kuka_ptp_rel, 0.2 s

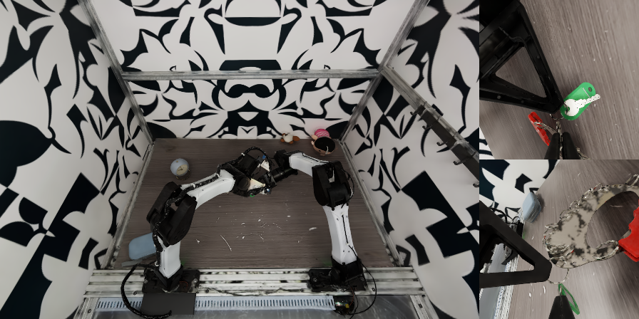R joints 19 137 101 -58 -69 -41, 368 -19 83, -31 89 -34, 65 -6 -75, 1. L joints -40 109 80 -33 -4 70, 356 19 102, 39 -24 -89, -85 28 -44, 1. Camera -116 62 885, 62 -1 -78, -1 -100 1

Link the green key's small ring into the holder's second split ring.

R: PTP_REL {A1 -0.17, A2 -0.08, A3 -0.29, A4 -0.29, A5 0.00, A6 -0.48}
R: GRIP(0.0)
L: PTP_REL {A1 1.54, A2 -0.61, A3 -1.36, A4 1.75, A5 4.18, A6 2.20}
L: GRIP(0.0)
